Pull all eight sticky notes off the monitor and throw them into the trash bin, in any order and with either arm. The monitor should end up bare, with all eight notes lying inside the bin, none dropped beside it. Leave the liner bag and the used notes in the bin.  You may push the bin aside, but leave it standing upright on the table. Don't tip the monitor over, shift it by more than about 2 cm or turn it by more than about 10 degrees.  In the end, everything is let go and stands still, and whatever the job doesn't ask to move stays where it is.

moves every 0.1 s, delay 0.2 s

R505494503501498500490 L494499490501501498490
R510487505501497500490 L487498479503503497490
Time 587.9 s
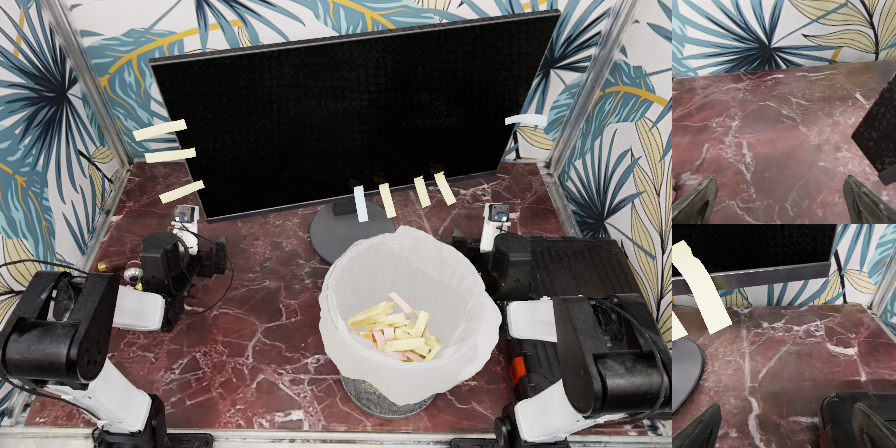C550 R569685404503529595600499497093 L427693405508534594599505490093

R515474511502494500485 L481484466506506495485
R515459517503490500490 L479464461512510493490
R514446520505487500485 L486443465515515494486
R511446518504485499490 L494439467513519495490
R510454514501483499495 L502442472509521497494
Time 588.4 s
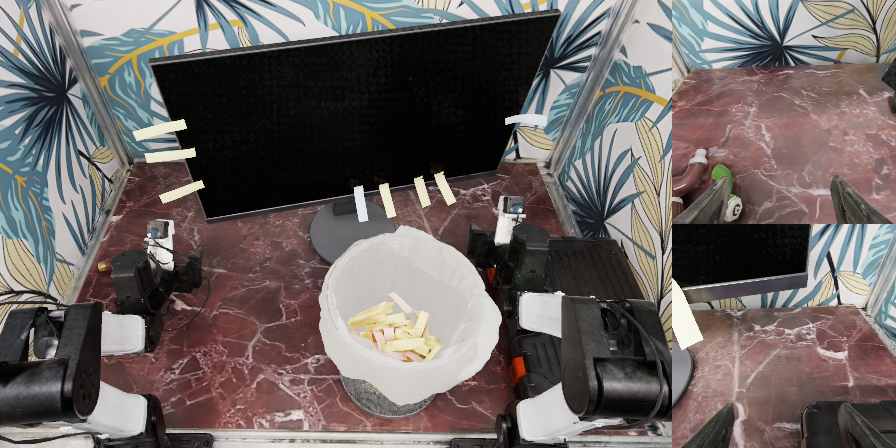C550 R577680407502530595600500498072 L417690394508529595600500491073

R510459511499483500500 L506444476506522498500
R513461509499483500500 L508440482504521499500
R514462507499483501500 L508437485504521500500
R514465506499482501500 L510435487503520501500
R513467505499482502500 L512435488502520501500
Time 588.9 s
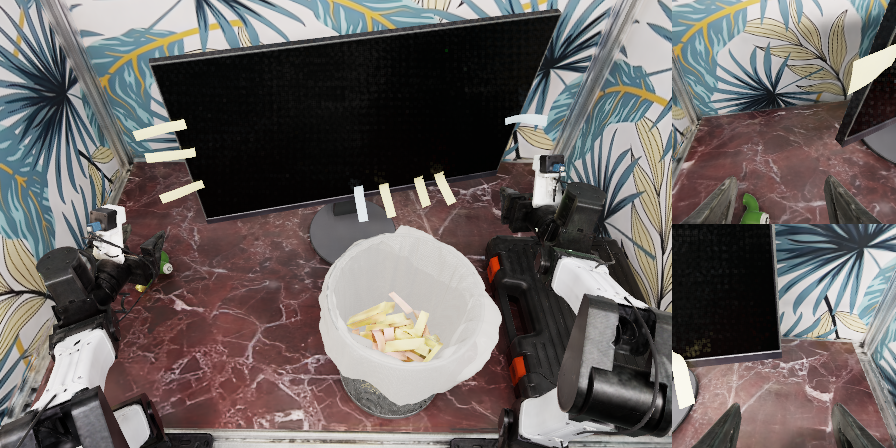C550 R586660413489525596599500511065 L410663387523513596597501477065

R509465504500481503500 L516435488501520502500
R506461502501480503500 L518436489500520502500
R499457501502479504500 L522439491498520501500
R494455500503479504500 L524441492497520500500
R487460500502480504500 L525449493496519499500
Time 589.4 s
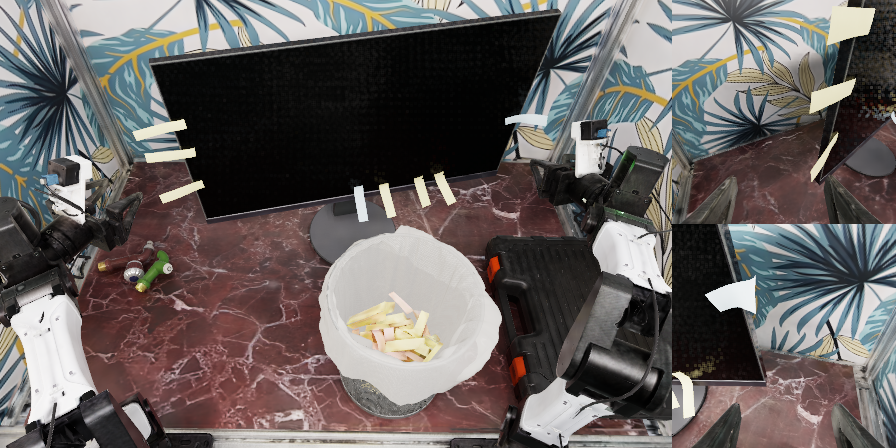C550 R596645417473523594596501527065 L411634385541508591591507459065

R482466500501481504500 L526457493496517499500
R484479499500486504500 L523475493496513498500
R487489499499490503500 L520488494496510498500
R489496499498493503500 L515494495497508498500
R491495501499494502500 L512492497498506499500
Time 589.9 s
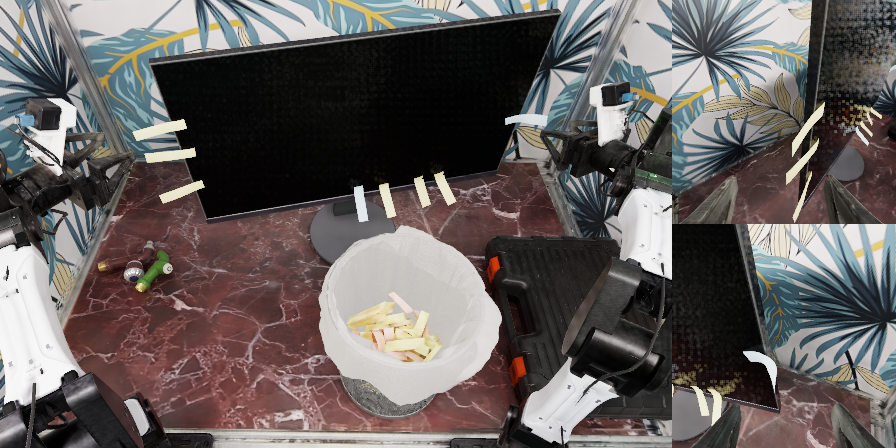C550 R594630418456518588590503544065 L416615385555510583583508444065

R492492502500495501500 L512489497500506500500
R493492501501496500500 L511489495501505501500
R493493501501496500500 L509491495501504501500
R495495500501497500500 L507493495501504501500
R495495500501497500500 L507494496501504500500
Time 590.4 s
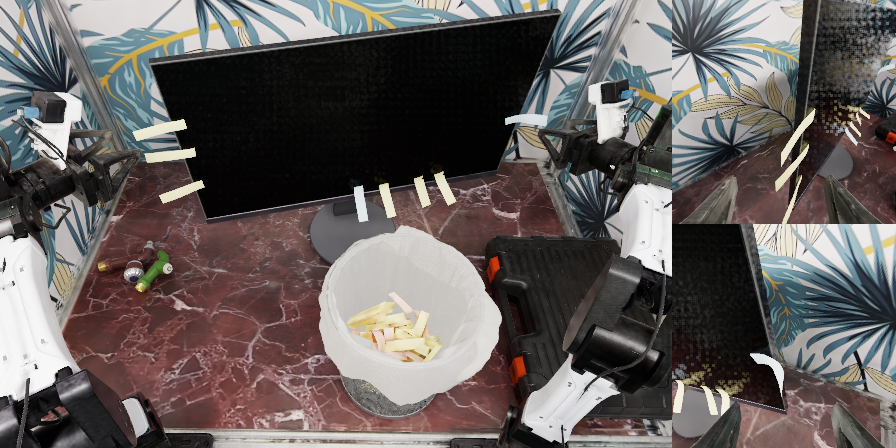C550 R593629418453518586588505547065 L418614386558512581581505441065

R495494500501497500500 L507494496501504500500
R495495500501497500500 L507493495502504501500
R496495500 L507494495502503501500
R497497500 L505496497
L503498498
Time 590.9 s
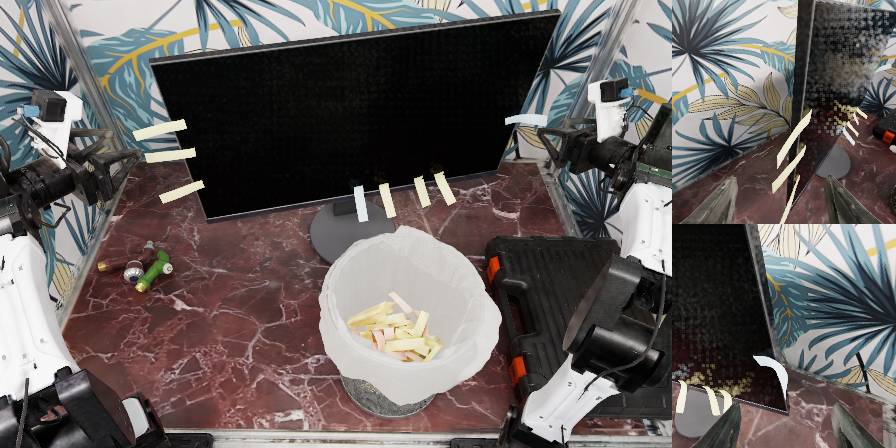C550 R592629418452518586587505548065 L419613385559512580580505440065

L501498498
L500499499
L500499499
hold
hold
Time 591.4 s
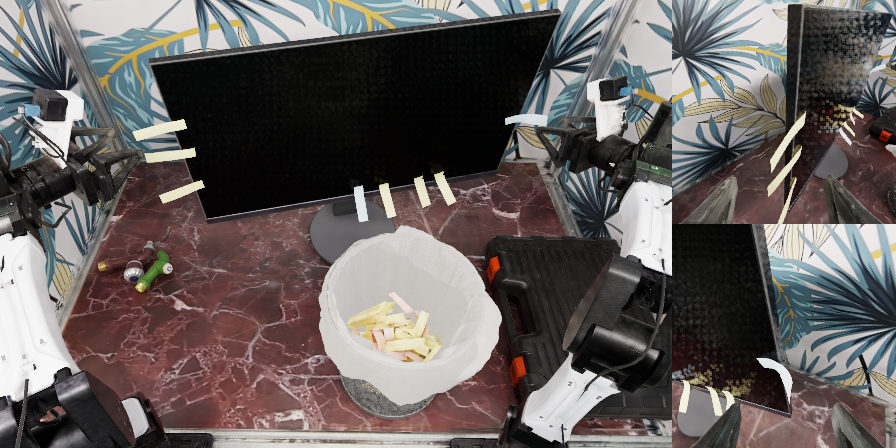C550 R591628418450517585587505549065 L420613385561511578578505438065

hold
R494503509 L507501508
R487506518 L514504518
R483508524 L517506525
R486507526 L513509530499496499500
R493502519501504500490 L506512526497494498491
R497497513502505499490 L503513520497494498491
R499494506503505499476 L502512511497494498476
